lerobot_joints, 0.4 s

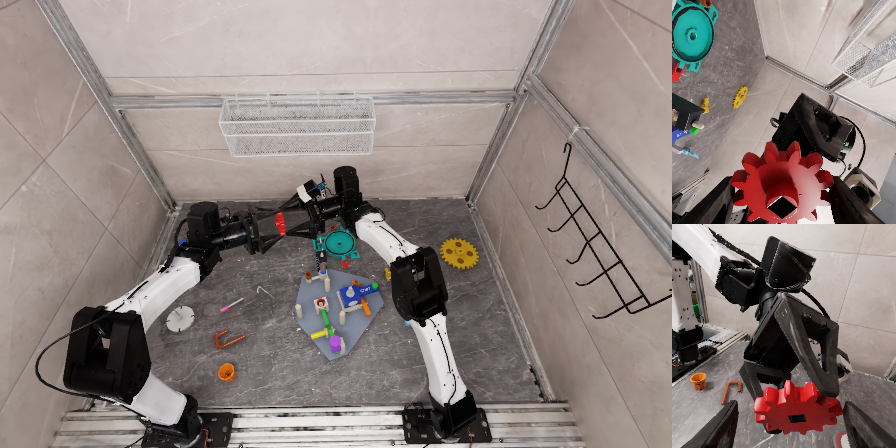R joints 25 135 115 7 -84 -18, 429 74 270, -32 95 -2, 94 32 10, 76. L joints -9 93 64 10 50 -98, 424 101 260, 47 -86 -21, 45 3 89, 65. Camera -104 -50 896, 64 0 -77, -2 -100 -1
{"right_j1.pos": 24.5, "right_j2.pos": 134.5, "right_j3.pos": 115.4, "right_j4.pos": 7.2, "right_j5.pos": -84.0, "right_j6.pos": -17.8, "right_grip.pos": 82, "left_j1.pos": -9.4, "left_j2.pos": 93.2, "left_j3.pos": 63.6, "left_j4.pos": 9.5, "left_j5.pos": 49.8, "left_j6.pos": -98.4, "left_grip.pos": 70}

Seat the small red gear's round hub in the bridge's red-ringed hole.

{"right_j1.pos": 26.0, "right_j2.pos": 136.6, "right_j3.pos": 115.2, "right_j4.pos": 13.7, "right_j5.pos": -82.1, "right_j6.pos": -12.0, "right_grip.pos": 83, "left_j1.pos": -9.4, "left_j2.pos": 93.2, "left_j3.pos": 63.6, "left_j4.pos": 9.5, "left_j5.pos": 49.8, "left_j6.pos": -98.4, "left_grip.pos": 59}
